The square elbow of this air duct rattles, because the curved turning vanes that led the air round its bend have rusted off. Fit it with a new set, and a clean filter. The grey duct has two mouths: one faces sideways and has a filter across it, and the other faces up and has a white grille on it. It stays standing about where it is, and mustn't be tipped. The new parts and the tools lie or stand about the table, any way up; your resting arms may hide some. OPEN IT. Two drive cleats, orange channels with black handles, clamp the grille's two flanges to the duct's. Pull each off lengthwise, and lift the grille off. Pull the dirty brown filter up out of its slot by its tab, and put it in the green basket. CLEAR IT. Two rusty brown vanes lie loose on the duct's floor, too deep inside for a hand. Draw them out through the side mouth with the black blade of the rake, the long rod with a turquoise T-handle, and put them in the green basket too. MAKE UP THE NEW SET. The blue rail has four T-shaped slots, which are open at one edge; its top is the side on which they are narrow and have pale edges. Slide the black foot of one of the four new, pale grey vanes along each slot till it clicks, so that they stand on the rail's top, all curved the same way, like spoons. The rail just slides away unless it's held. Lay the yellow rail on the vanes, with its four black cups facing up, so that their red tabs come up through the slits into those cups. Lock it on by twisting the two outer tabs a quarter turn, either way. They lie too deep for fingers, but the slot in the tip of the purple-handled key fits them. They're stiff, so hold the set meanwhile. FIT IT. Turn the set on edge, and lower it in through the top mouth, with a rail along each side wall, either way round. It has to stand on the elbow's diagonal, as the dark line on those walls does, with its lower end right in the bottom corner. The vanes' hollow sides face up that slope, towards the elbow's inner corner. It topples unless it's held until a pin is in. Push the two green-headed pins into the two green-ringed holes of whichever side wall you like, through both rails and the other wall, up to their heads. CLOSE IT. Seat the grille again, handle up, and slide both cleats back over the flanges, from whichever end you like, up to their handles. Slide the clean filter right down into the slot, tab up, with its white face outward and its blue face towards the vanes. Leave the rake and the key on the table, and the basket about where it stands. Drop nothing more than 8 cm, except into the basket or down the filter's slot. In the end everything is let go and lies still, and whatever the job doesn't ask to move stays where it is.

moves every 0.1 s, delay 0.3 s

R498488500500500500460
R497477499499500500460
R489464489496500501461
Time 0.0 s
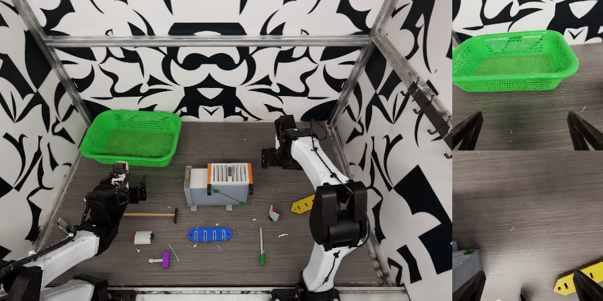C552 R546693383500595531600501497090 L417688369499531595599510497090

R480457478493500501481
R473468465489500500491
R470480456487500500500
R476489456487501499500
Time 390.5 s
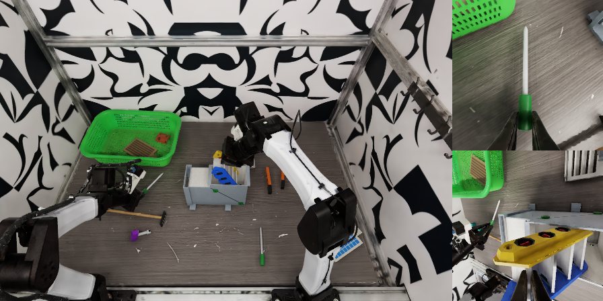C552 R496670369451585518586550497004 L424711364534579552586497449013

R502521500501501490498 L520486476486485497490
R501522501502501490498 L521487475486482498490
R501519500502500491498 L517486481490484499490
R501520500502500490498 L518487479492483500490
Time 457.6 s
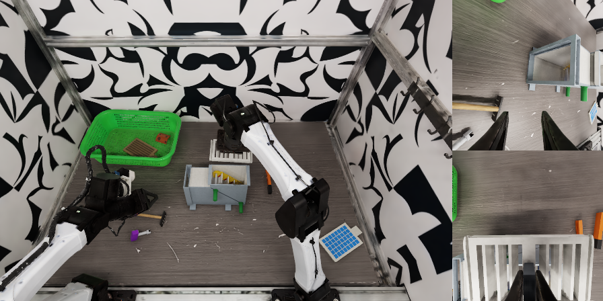C552 R503669382497591541600505498011 L440691348547569555579440508034

R500507484499501498490
R499505488500500498490
R498506491
R498507491500500499490
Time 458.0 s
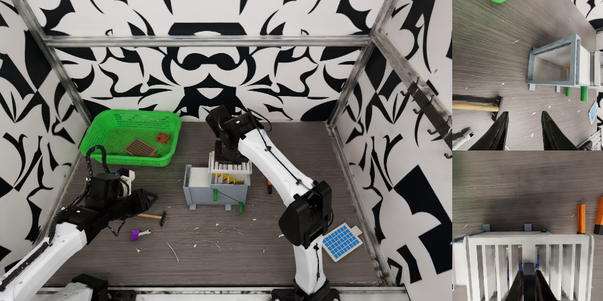C552 R502673374499594535600502499011 L440691348547569555579440508034

R498507491
R498506492500500499490
R498505493
R498503495
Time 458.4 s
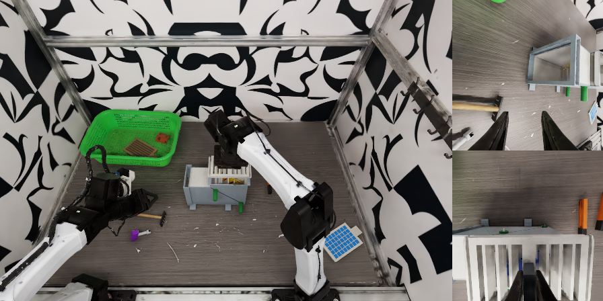C552 R501675371499594534600501500011 L440691348547569555579440508034

R499502495
R499501496
R500501496
R500501496
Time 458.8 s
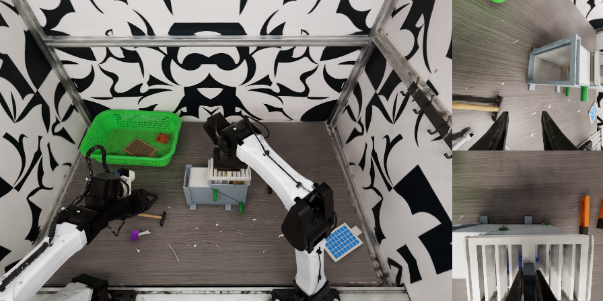C552 R501676370499594533600500500011 L440691348547569555579440508034

R500502496
R500501498
hold
hold
hold
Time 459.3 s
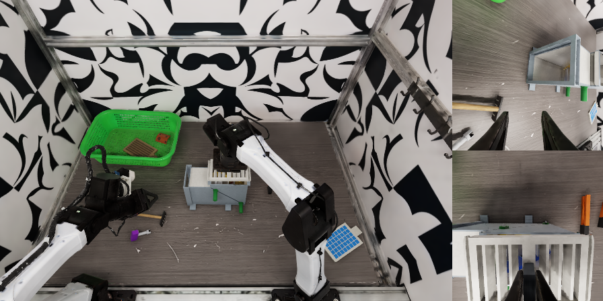C552 R501676369499594533600501500011 L440691348547569555579440508034

hold
hold
hold
hold
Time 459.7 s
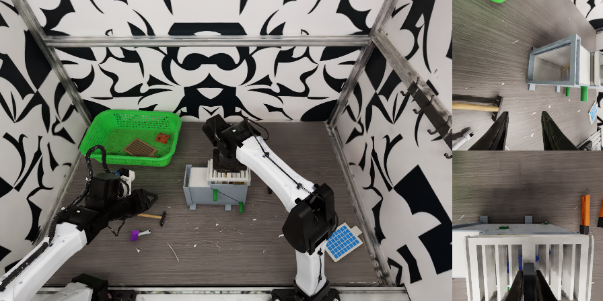C552 R501676369500594534600500500011 L440691348547569555579440508034

R501502500
R502505501500501501490
R501506501
R500506501
R499505502
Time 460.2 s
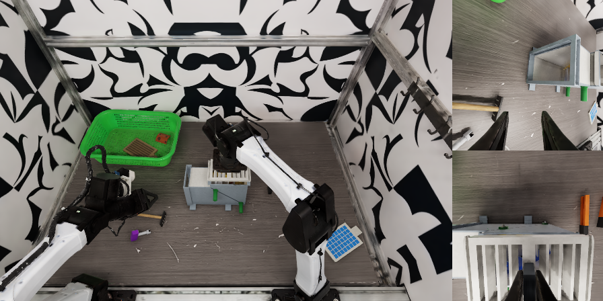C552 R501677369500594534600500500011 L440691348547569555579440508034

R500505502
R500505502
R500505502
R500505502
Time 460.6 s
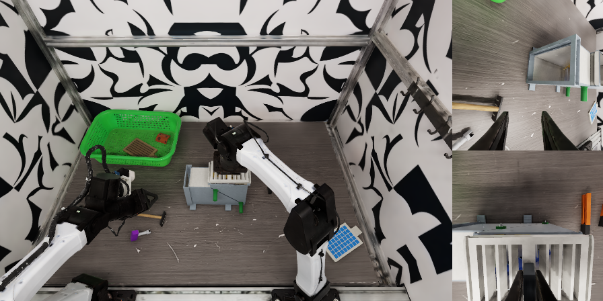C552 R501679369500594534600500499011 L440691348547569555579440508034

R500505502
R500504502
R501505501499501501490
R501503500
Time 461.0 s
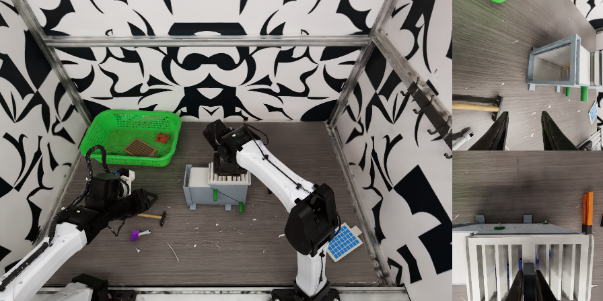C552 R501681369500594534600500499011 L440691348547569555579440508034

R501502500
R501502500
R501502500
R501502500
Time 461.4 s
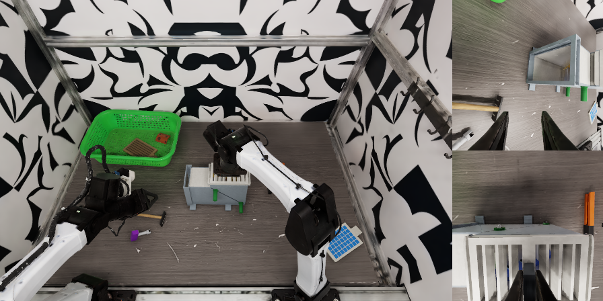C552 R501681369500594534600500499011 L440691348547569555579440508034

R501502500
R501502500
R500502499
R499502499
R499502499
R499502499
R499502499
R499502499
R499502499
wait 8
R500501499500500500522
R500501499500500500522
R500501500500500499518
R502499502
R502499502
R502499503
R501490500
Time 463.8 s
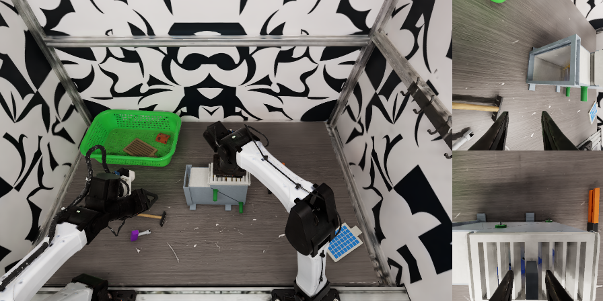C552 R500682368498595532600502499032 L440691348547569555579440508034

R501482498501499498500
R500474496
R501472495501499500500
R516480493499498497500
R531487491498496495500
R535489491498495494500
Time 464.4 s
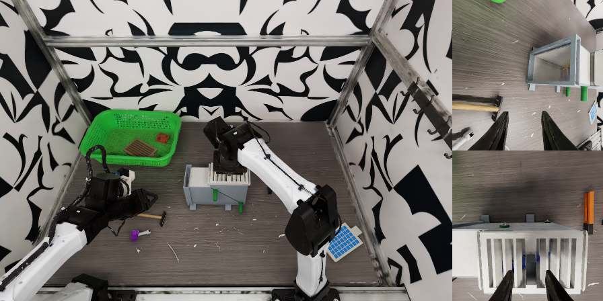C552 R500676368497594534600503498032 L440691348547569555579440508034

R542490492498494495500
R544494492498492495500
R543500491497490495500
R540508494498490497500
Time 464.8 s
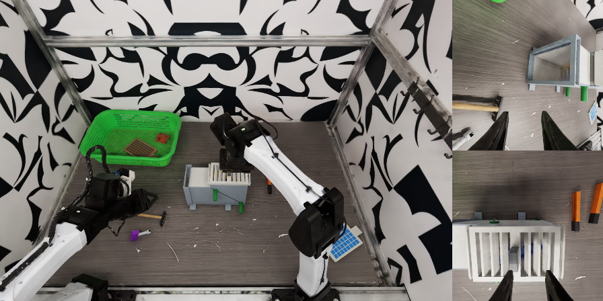C552 R509672367501595533600499500032 L440691348547569555579440508034

R535514499499490499500
R530516502500491500500
R523521509503492502500
R517525513504493503500
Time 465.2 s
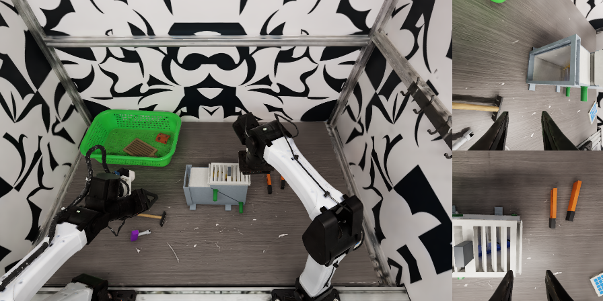C552 R524676365505596528600494504032 L440691348547569555579440508034

R514526515505494504500
R511528518507496504500
R509529518508498505500
R507528517508498505500
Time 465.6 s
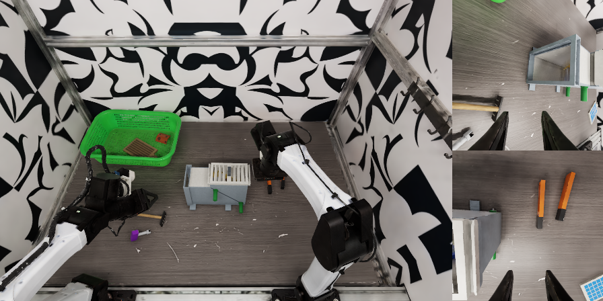C552 R533685365505597526600493507032 L440691348547569555579440508034

R506525517508499505500
R503520517509499504500
R501518515508499504500
R501515513506499503500
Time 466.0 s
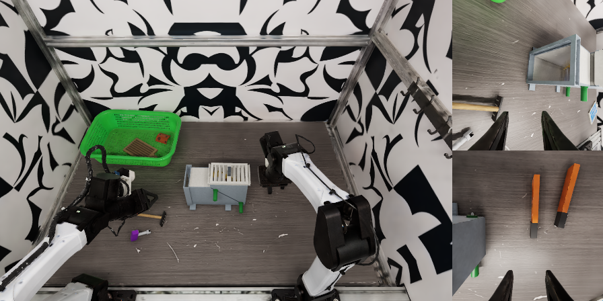C552 R539698368503596527600495506032 L440691348547569555579440508034

R501512512505499503500
R499507509504499502500
R499509506503499502500
R499511504
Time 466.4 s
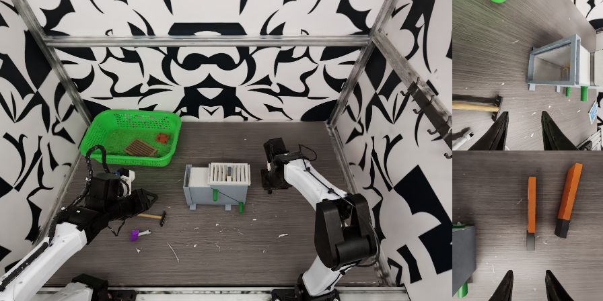C552 R540703370502595532600497504032 L440691348547569555579440508034

R500512503
R501512503
R500513503501499502500
R500513503
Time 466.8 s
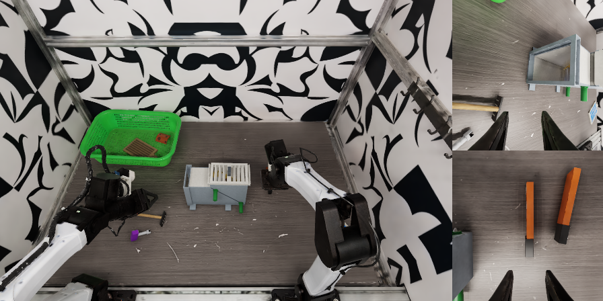C552 R541705371502594534600497503032 L440691348547569555579440508034

R499511502
R499508503
R498506502
R498506502
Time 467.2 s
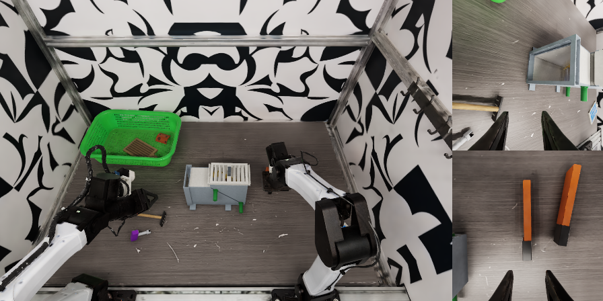C552 R542708371502594535600498502032 L440691348547569555579440508034

R498506501
R499506500
R499506500
R499504500
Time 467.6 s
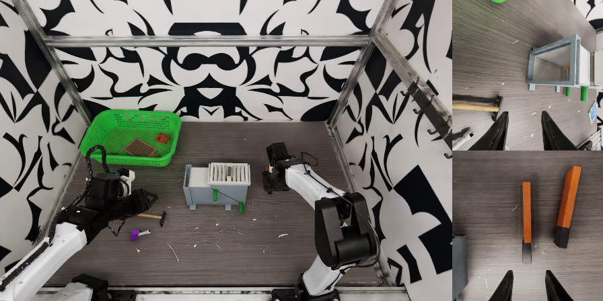C552 R542708372501593536600498502032 L440691348547569555579440508034

hold
hold
hold
hold
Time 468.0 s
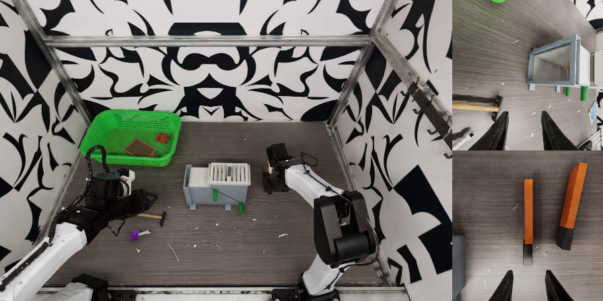C552 R541709372500594535600499504032 L440691348547569555579440508034

hold
R500509502
R500516503
R500521504
R500517504
R500511506
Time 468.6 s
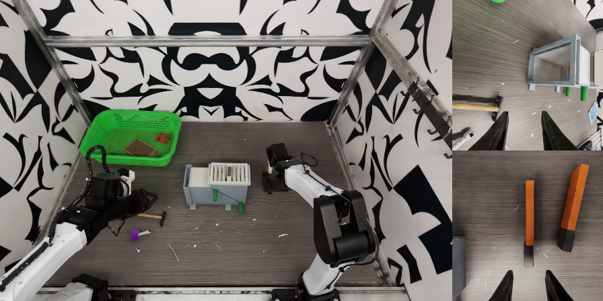C552 R541710372500594535600499504032 L440691348547569555579440508034

R500507507
R500508506
R500509504
R500509503
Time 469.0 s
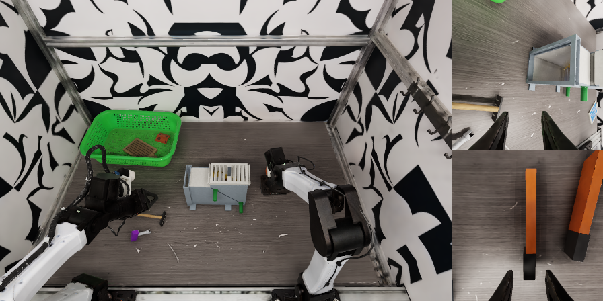C552 R541716372500594534600499504032 L440691348547569555579440508034

R500509504
R500507504
R500504503
R501502501
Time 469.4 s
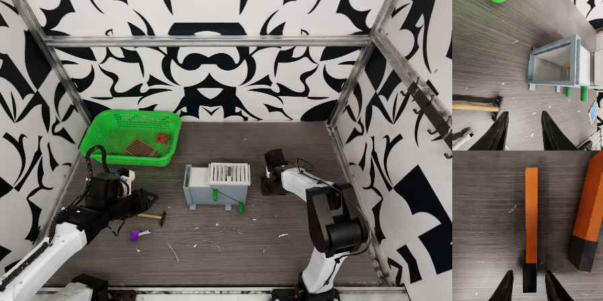C552 R541719373500594534600499504032 L440691348547569555579440508034

hold
hold
hold
hold
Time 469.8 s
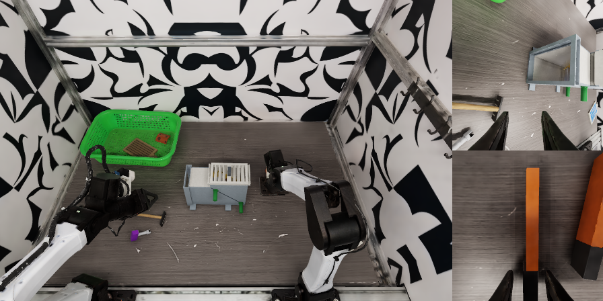C552 R541721374500594535600499504032 L440691348547569555579440508034

R500500500499500500469
R500500500499500500469
R500500500499500500488
R500500500499500500489
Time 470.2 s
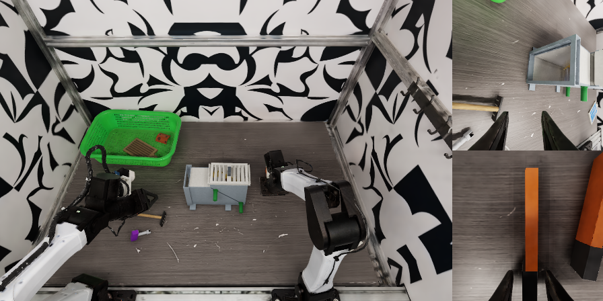C552 R541721374500594535600499504013 L440691348547569555579440508034

R501500500499500500489
hold
hold
hold
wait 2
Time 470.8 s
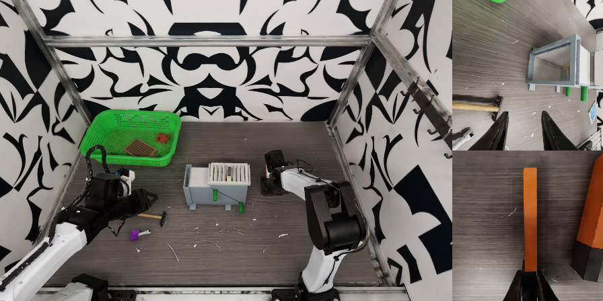C552 R541721374499594535600499504013 L440691348547569555579440508034

hold
R505493504498504500490
R509485509496509500490
R507465514494513504490
